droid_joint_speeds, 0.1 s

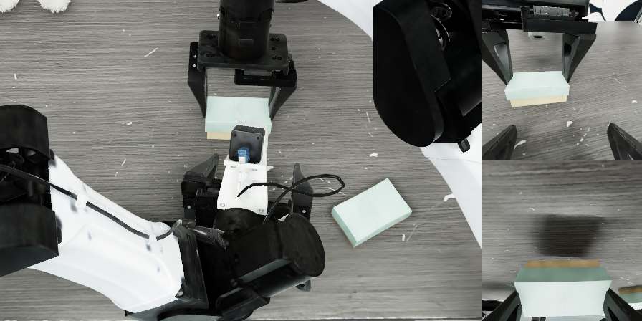R joints 41 141 127 -88 -14 39, 302 5 59, -32 5 -95, -1 -100 -5, 79. L joints -78 107 39 24 -59 -44, 213 -14 64, 91 -17 -37, -16 -99 5, 90. Camera -122 14 733, 46 -2 -89, 0 -100 2

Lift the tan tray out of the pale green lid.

[0.00, 0.00, 0.03, -0.03, 0.01, 0.02, 0.16, 0.00, 0.08, 0.15, -0.21, -0.04, -0.15, 0.00]
